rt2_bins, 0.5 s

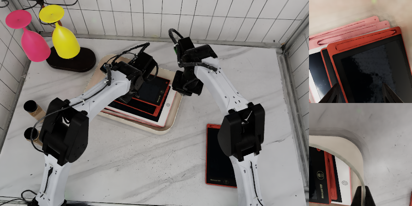R 442 -102 76, 3 7 -100, -26 -96 -8, 3. L 453 120 66, 37 25 -90, 82 -55 19, 60. Camera 14 -3 877, 43 1 -90, 5 -100 1

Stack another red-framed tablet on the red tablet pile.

0 128 128 128 128 128 128 255 133 120 135 151 83 147 88
